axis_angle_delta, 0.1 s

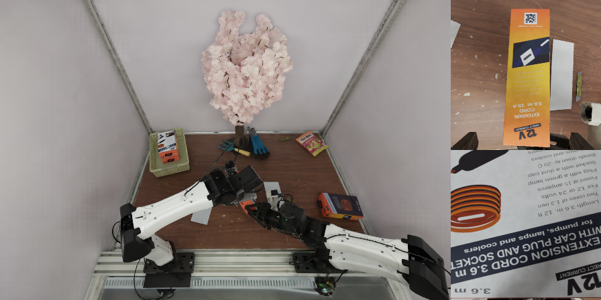R 163 -24 160, 46 80 -39, -15 -37 -92, 39. L 202 13 239, 44 -24 -86, 10 -94 31, 77. Camera -120 59 887, 64 2 -77, 0 -100 -2

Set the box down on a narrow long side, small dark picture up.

right position: 0.0 0.0 0.0; rotation: 0.60 0.04 0.80 0.1; gripper: 3.6
left position: 1.2 -0.9 -2.5; rotation: -0.71 -0.35 -0.62 0.9; gripper: 7.8
